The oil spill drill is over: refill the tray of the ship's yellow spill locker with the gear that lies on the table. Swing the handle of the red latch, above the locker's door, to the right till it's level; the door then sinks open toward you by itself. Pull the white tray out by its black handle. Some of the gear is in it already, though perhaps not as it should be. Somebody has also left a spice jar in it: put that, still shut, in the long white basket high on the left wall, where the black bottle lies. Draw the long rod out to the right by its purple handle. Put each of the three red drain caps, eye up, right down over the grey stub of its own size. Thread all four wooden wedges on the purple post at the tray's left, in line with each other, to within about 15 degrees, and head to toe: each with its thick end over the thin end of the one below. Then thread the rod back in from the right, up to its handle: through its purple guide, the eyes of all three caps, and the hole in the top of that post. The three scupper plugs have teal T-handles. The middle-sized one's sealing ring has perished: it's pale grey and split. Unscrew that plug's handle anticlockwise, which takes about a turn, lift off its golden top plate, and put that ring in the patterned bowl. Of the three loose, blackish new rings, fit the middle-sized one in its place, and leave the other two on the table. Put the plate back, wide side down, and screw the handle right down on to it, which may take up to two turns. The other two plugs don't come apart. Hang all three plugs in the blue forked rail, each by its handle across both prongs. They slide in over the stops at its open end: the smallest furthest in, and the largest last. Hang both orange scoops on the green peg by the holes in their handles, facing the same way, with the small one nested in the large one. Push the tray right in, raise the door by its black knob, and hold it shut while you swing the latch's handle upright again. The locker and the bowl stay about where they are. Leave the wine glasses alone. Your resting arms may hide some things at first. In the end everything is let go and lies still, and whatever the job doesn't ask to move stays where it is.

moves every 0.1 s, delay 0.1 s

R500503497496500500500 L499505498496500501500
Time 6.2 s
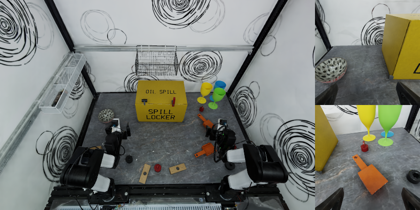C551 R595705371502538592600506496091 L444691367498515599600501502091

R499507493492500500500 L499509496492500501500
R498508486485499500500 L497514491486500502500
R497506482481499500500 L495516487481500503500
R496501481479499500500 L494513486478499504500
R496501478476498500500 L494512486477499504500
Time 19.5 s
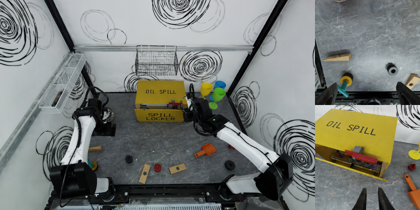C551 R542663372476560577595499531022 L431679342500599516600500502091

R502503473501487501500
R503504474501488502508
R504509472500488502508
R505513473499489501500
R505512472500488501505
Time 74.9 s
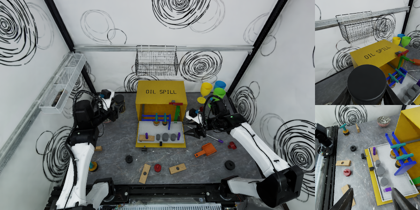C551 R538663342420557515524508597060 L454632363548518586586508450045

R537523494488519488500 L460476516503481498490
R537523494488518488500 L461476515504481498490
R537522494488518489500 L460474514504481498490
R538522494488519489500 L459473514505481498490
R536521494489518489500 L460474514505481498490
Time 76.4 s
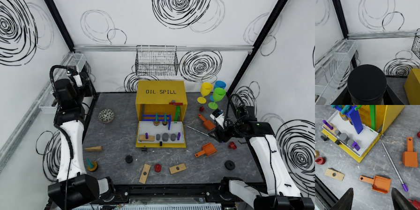C551 R576669341460582542579507561060 L410614382482513597598507518045

R529508496494514492500 L456472510510479499490
R526508497494513493500 L460473508510481500490
R525507497494512493500 L459474509510480500490
R526507497494513493500 L458473510511480500490
R526508497494513493500 L458474510512480500490
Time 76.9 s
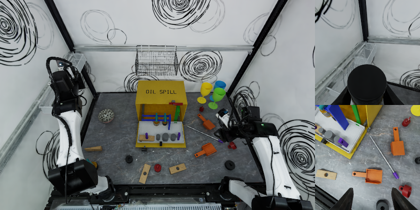C551 R584669341472585545587503549060 L395610387460511591592507539045

R524508497494512494500 L460477508512482500490
R518508497494509495500 L472481503510486500490
R514508497495507497500 L476481502510488501490
R511508497495505497500 L479481501510490501490
R510508498495505498500 L482481502511491501490
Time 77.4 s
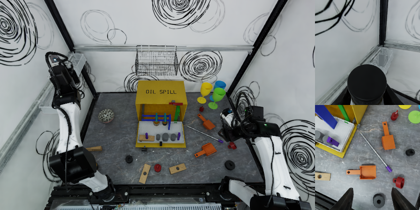C551 R590669341480587546591500540060 L383609392444508583583505555045

R508508498495504498500 L483484502510492501490
R507508498495504498500 L486486501509493501490
R507508498495503498500 L487486501509494501490
R506508498495503498500 L488486500509494501490
R506508498496503499500 L489487500509495501490
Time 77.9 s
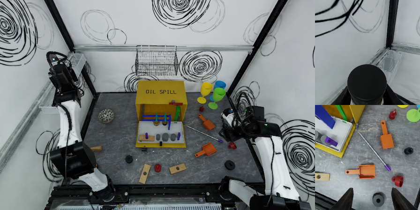C551 R591669341482587545592499539060 L379610394438506578579504562045

R505507498496502499500 L491489501507496501490
R504505498498502499500 L492490501507498501490
R501504498 L494488500507498501490
R500503499 L495487499507499501490
R500503499 L497486499507499501490
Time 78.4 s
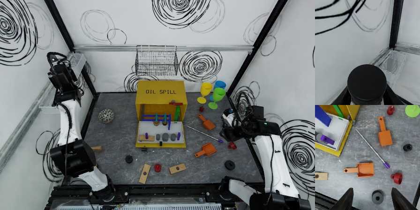C551 R592670341484589543593499536060 L377611395436506577577504564045

R499503499 L497486499507499501490
R499502499 L497486499507499501490
R499502499 L497486499507499501490
L498488499506499501490
L498491499505499500490
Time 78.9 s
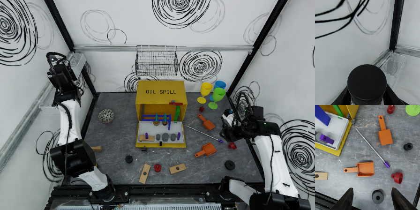C551 R592671341484589543593499536060 L376609394436503576577503564045

L499494499
L500497500
hold
L500502500
L500503501
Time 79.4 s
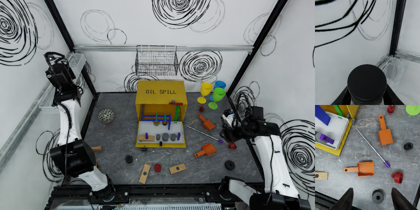C551 R592671341484589543593499536061 L376607394435500576576500565045

L500503501
L500503500
L500502500
hold
hold
hold
L501502500
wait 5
L501502499499500501490
L501502499
L501505499498500501490
L501508499497500501490
L501509499496500501490
L500509499496500500490
L500508500496500498490
L500508500496500498490
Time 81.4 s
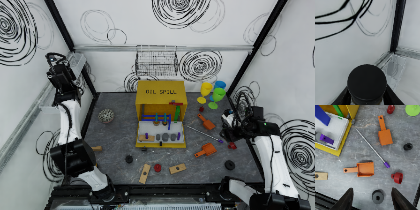C551 R592671341484589543593499536061 L376609395435502576576501565045

L499508501496500497490
L498507502496500497490
L498504502498500497490
L497504503498500497490
L497506503497500496490
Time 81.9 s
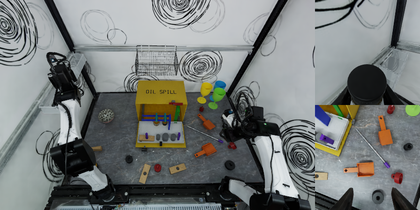C551 R592671341484589543593499536061 L376613395435508576576503565045

L497505503498500497490
L497506503498500496490
L496507503497500496490
L496505504498500496490
L497506504497500496490
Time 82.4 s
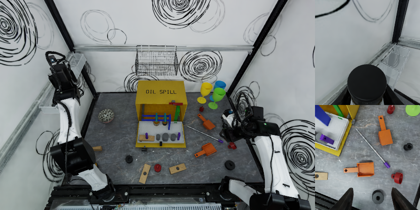C551 R592671341484589543593499536061 L375615395435514575576503565045

L497508504497501496490
L497508504496501495490
L497507503497501495490
L497508504497501495490
L498509504496501495490
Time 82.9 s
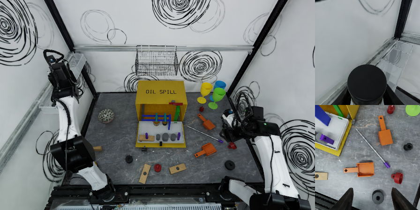C551 R592671341484589543593499536061 L374618396435520574575502566045

L497509505496501494490
L497509504496500495490
L497507504497500496490
L497505504498500496490
L498502504
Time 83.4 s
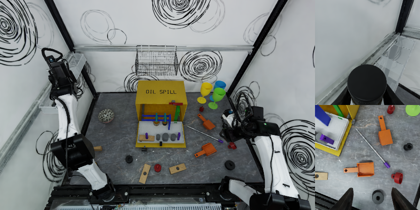C551 R592671341484589543593499536061 L373620397437527573576502565045

L498500503
hold
L499500502
L499499502
L499499502
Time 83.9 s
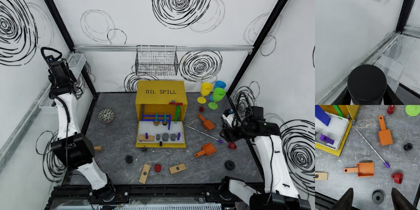C551 R592671341484589543593499536061 L373621397437529572576501565045

L499499502
hold
hold
hold
hold
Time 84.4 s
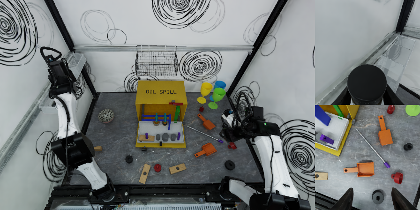C551 R592671341484589543593499536061 L372621398438529573576500565045

R502502501499503501500 L500500500500500501514
R504505501497507502500 L500500500500500501512
R509510502495514503500 L502499498500500500508
R513514503494520503500 L504500495
R518519504492525503500 L509499488
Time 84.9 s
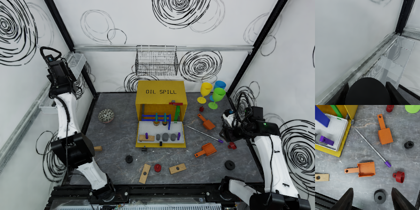C551 R592672341484589542595502531061 L372620398438528573576500565057

R521520504492528503500 L514497482
R522520505492530503500 L519495477
R522520505493530502500 L520492474
R522520505493530502505 L518494479
R523520504493530501505 L514501484
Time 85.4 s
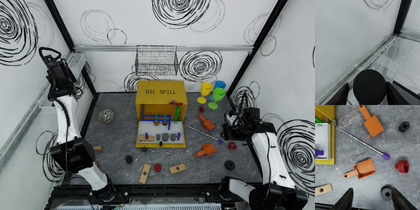C551 R597679342491593536600509500062 L376617393438526574576499565057

R524520504493530500500 L508508490496499499500
R523521503494530500500 L505514493495499499500
R523521503494531500500 L504514494495499498500
R523521503495531499500 L505513494495499499500
R524520503495531499505 L505511494496499499500
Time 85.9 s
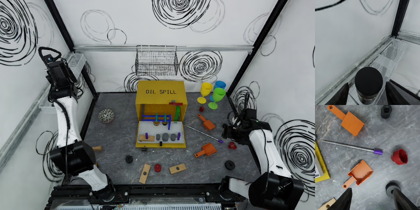C551 R603687342498595531595512470065 L378615391438525574576499565057

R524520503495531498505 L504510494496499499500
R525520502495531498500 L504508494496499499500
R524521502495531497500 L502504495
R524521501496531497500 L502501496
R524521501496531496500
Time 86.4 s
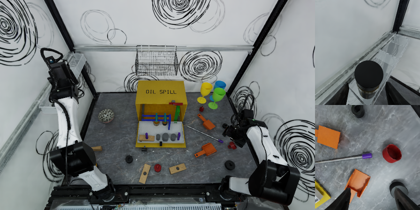C551 R609695344506597523576510436069 L379617390437528572576500565057

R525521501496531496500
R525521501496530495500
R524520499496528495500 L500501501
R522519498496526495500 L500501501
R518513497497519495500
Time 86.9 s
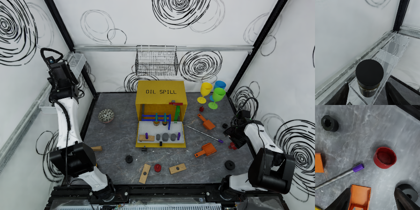C551 R615703345513598515551506414069 L379617389437529572575501566057

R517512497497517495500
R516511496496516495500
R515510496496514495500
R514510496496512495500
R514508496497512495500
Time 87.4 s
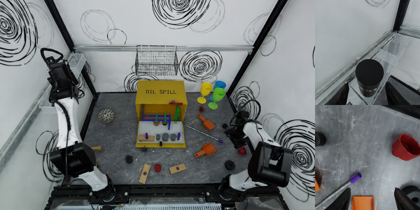C551 R618707345516598511536504407069 L379618389437529572575501566057

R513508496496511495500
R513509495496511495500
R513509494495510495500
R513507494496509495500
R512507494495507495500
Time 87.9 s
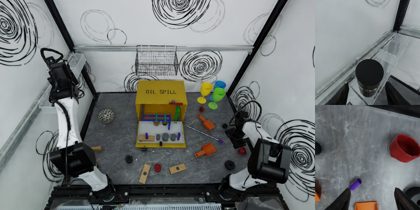C551 R620710346518598508526503403069 L379618389437529572575501566057

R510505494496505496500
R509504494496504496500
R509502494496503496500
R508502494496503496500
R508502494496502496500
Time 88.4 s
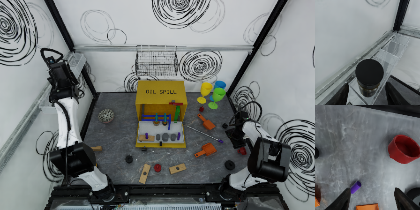C551 R620710346519598507523503403069 L379618389437529572575501566057

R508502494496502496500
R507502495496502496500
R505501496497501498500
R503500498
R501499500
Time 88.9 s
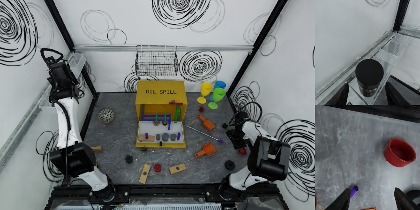C551 R622711345522597504521500402069 L379618389437529572575501566057

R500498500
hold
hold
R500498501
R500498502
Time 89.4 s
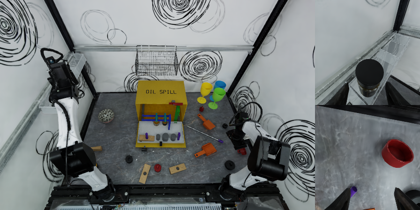C551 R623711344522597503520499402069 L379618389437529572575501566057

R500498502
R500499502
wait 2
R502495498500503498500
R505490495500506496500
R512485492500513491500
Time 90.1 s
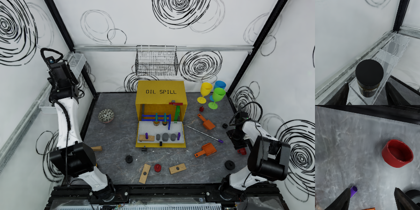C551 R623711344523597503520499402069 L379617389437529572575500566057

R518482489501518487500
R520485488502520485500
R520488488502519485500
R518494489502518486500
R516498489502516488500
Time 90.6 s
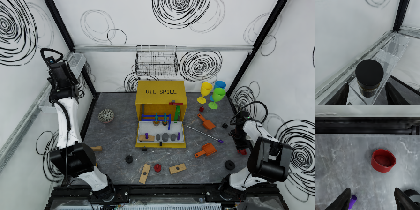C551 R628707342535594498502498400069 L379617389437529572575500566057

R514503489502514489500
R512507489501512490500
R509507490500509493500
R507508492500508494500
R506510492499507495500
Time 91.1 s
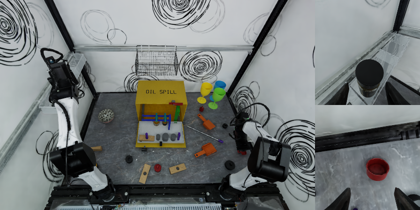C551 R632707340543590495488501401069 L379617389437529572575500566057

R506513491498506495500
R504512491498505496500
R503511490497504497500
R502511490497503498500
R501510490497502498500
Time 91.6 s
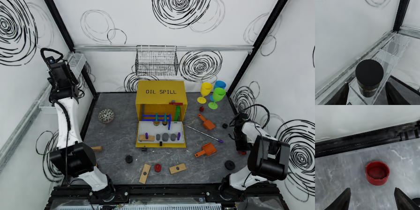C551 R633709339546589494483502401069 L379617389437529572575500566057

R501509490497502499500
R501507492497502499500
R501506493498502498500
R500506493498502498500
R500505493498501498500
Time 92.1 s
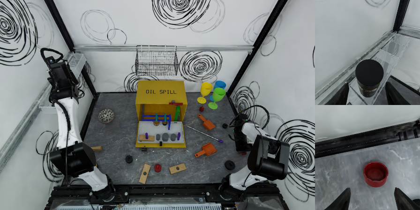C551 R634710338546589493482501402069 L379617389437529572575500566057

R500505494
R500503497
hold
hold
hold
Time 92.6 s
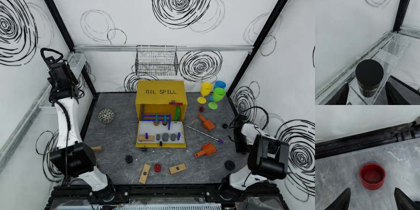C551 R634711337547588491481500402069 L379617389437529572575500566057

hold
R502504501501499500500
R505507503503498500500
R508513504504497500500
R511516505504496499500
R510515507504496499500
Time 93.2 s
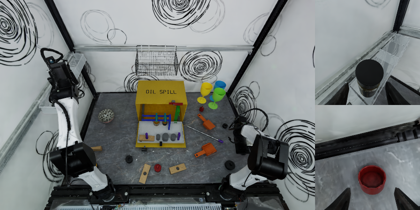C551 R635714336548587492481502402069 L379617389437529572575500566057

R508513507503496500500
R507509507503497500500
R506508505502497501500
R505508503501497501500
R503507502501497502500
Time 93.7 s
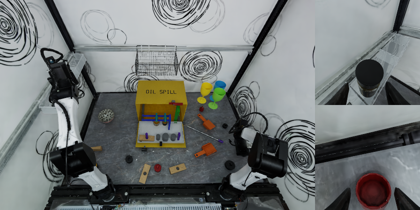C551 R638719336549587494482503402069 L379617389437529572575500566057

R502506501500498502500
R500506499499498503500
R499506499499498503500
R499504500499498503500
R499503501500498502500
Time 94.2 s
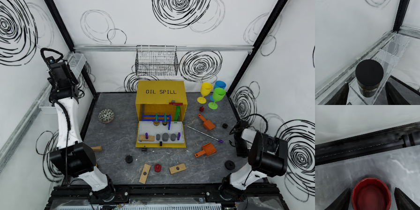C551 R639721335549587493482502402069 L379617389437529572575500566057

R499502502500498502500
R499501502
R499501502500498502500
R498501502
R499501502
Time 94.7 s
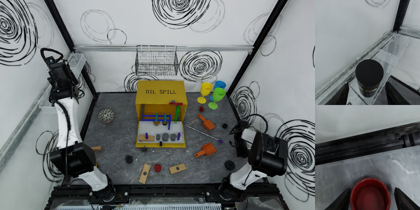C551 R639722335549587493483501402069 L379617389437529572575500566057

R499501502
hold
hold
hold
hold
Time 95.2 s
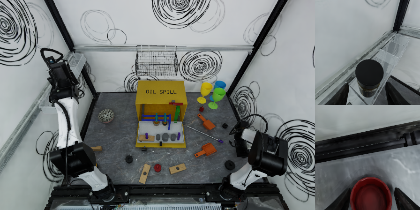C551 R639722335547588493484501401069 L379617389437529572575500566057

R500499501501500500469
R500499501501500500469
R500499501501500500484
R500499500500500500489
R500499500500500500489
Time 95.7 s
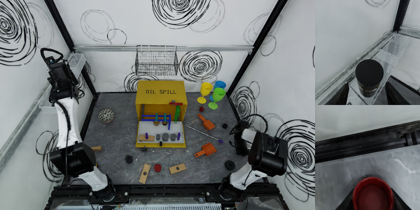C551 R639722335547588493484501401049 L379617389437529572575500566057

R500499500500500500489
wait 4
R499494499 L507500499503502498500
R498488497499500501490 L514500497505504497500
R485481497499500505490 L526500493508507494500
R474474497499500508490 L535492487513509493500
R469472498500500509490 L535482485516509493500
R460476499500499510490 L537481484517509492494
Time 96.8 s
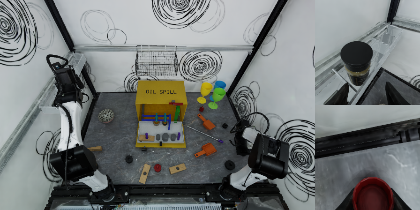C551 R635718334543590493485500401050 L386625389444532577580494560057

R455481499499499511490 L538485485516509491494
R452483500499498512490 L541495485514509490500
R465487499500500509490 L530493488511507492500
R467485500501500509490 L529493487510507492500
R464484501501500509490 L531495486510508491500
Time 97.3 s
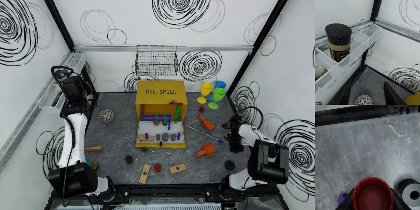C551 R621712336533594495490498400050 L400625384456528585584478550051

R457481505502498510490 L539501482510509489500
R466484504502500508490 L530497486509507492500
R466484502501500509490 L529495486509507491495
R463483502501500509490 L531497486510508490495
R456480504501498511490 L539504483509510488500
